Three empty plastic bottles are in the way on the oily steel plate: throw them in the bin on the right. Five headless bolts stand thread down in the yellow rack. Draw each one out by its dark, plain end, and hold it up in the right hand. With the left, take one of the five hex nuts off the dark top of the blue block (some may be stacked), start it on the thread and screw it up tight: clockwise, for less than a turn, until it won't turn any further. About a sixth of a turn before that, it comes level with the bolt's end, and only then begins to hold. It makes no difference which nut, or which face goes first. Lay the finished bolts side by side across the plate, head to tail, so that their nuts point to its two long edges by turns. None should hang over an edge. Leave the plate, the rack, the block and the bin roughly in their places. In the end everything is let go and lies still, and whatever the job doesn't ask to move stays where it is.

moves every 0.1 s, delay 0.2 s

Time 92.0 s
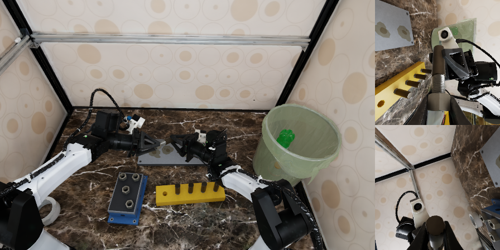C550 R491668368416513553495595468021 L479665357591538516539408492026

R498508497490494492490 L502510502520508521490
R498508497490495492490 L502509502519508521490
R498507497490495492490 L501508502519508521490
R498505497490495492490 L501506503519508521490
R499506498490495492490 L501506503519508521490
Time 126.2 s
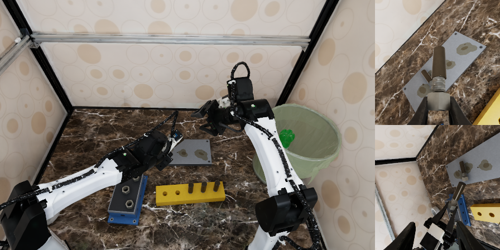C550 R515645369433564538557577470055 L488678362533564569570533436026

R532560466488487478500 L516455533517476468490
R538562460491486476500 L520460536516473467490
R531559463487490480500 L517457532517478471490
R527561462488489480500 L517456532517478471490
R525566462489488479500 L519450535518476469490
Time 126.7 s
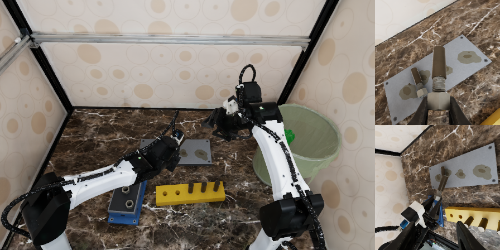C550 R525651365443573538574565486055 L493688366527564572586517452026

R521567464485491482500 L517441535521479471490
R516556473484494486500 L514435532521483475490
R511547481483497490500 L510429527522487479490
R509549482480499492500 L509425527523489481490
R508550480478499493500 L509426526523490483490
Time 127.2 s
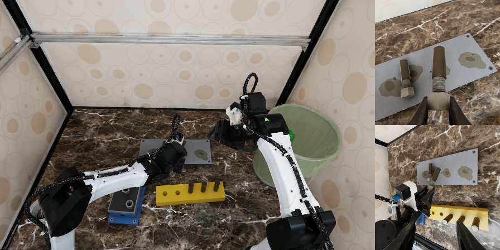C550 R530655358450577540584555499055 L496697368523565573593506465026

R508550479477500493500 L509427525522491484490
R507546479478500494500 L508431523521492485490
R511547473485496490500 L511449524517488482490
R514543467494492486500 L512472523512484479490
R514536463503489484500 L514494522508481477490
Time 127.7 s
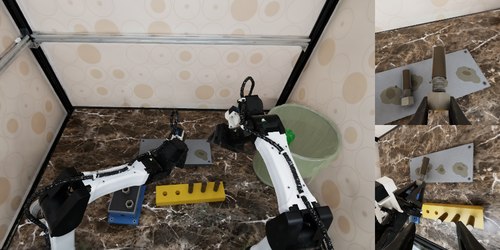C550 R531662357454582534587550497055 L498689372523556579596501471026

R513521466512487484500 L517516521504481476490
R509515470517485484500 L517537520501481479490
R507517473517485483500 L515548517499482481490
R506523475516485482500 L511545514500486484490
R506524476515486482500 L508537512502489487490
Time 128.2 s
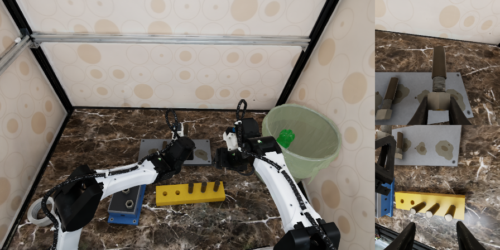C550 R536678344466588532594532510055 L504689378518547586597477491026

R506524477516487482500 L503525508503493492490
R505523478516487483500 L500519505502495496490
R504514486512491488500 L498519502501497499490
R504504495508496493500 L496523499499499502490
R503498502504499496500 L495530497497500505490
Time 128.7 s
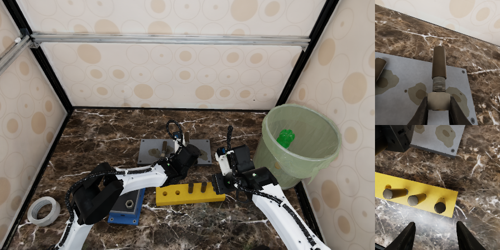C550 R536689334477588541595510531055 L506701380515549586595468501026

R502498500 L494537495496500506490
R501500497 L494535495496500506490
R500501496 L493537494495501507490
R500501496 L493537492495501507490
R501501496 L492537492494501507490
